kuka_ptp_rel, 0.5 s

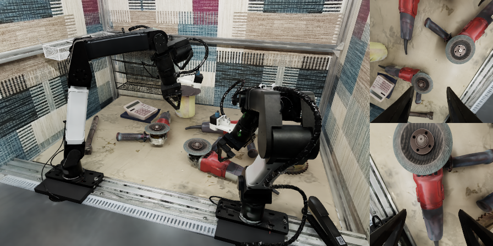R joints 15 57 40 -57 -18 -49, 174 -207 105, 16 36 -92, 91 -41 0, 94. L joints -49 105 109 -79 -2 20, 262 9 228, 20 -18 -96, -92 -36 -12, 59. Camera -531 -268 600, 84 26 -48, 29 -96 -1

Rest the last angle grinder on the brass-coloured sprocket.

R: PTP_REL {A1 1.48, A2 1.01, A3 -0.10, A4 -0.82, A5 -0.97, A6 0.84}
R: GRIP(94.1)
L: PTP_REL {A1 0.06, A2 -0.34, A3 -0.32, A4 -0.04, A5 0.10, A6 0.20}
L: GRIP(60.3)
